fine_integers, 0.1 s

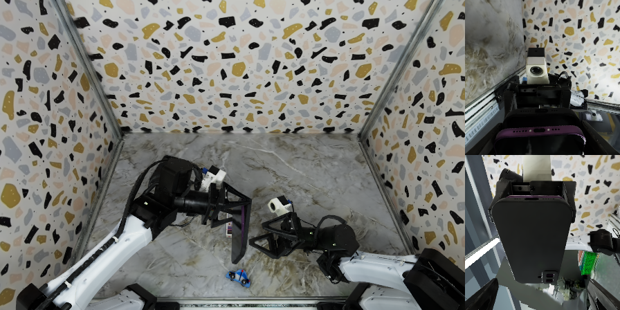R 131 -18 275, -4 96 27, -2 27 -96, 92. L 191 34 299, 2 -96 -28, 2 -28 96, 74. Camera -138 62 889, 65 -1 -76, 0 -100 1
13077,-1794,27504,-12995,-225,452,9176,19061,3425,29856,18523,327,47,7384

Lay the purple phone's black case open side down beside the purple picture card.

13562,-1159,27924,-13038,-73,381,9258,19059,3426,29853,18538,344,39,6356
